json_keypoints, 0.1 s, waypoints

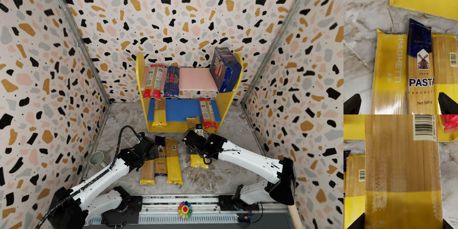R 241 -87 183, 56 -2 -83, -2 -100 1, 78. L 237 184 119, 56 -8 -82, 11 -98 17, 94. Camera -126 59 880, 65 -2 -76, -1 -100 1
{"right": {"points": [173.9, -84.7, 282.5, 242.3, -37.9, 182.7, 240.3, -136.1, 183.7]}, "left": {"points": [169.4, 193.6, 218.1, 243.0, 128.3, 128.8, 230.6, 240.3, 109.8]}}

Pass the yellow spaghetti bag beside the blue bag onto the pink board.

{"right": {"points": [173.3, -84.2, 279.5, 240.5, -58.3, 179.3, 239.5, -116.3, 180.4]}, "left": {"points": [168.8, 196.9, 198.6, 229.4, 140.5, 94.5, 222.5, 255.0, 91.6]}}
